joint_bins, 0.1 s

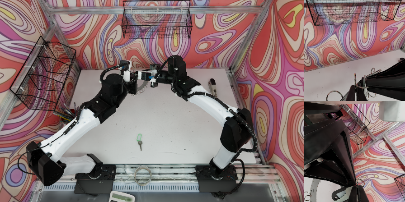R joints 36 96 85 5 -35 -52, 354 74 373, 31 94 -11, 67 -14 73, 1. L joints -37 68 64 -7 -18 -3, 350 102 363, 93 -31 -22, -32 -95 0, 2. Camera -184 -1 937, 56 2 -83, 1 -100 -2

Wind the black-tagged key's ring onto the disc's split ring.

129 128 128 128 128 128 0 128 128 128 128 128 128 0
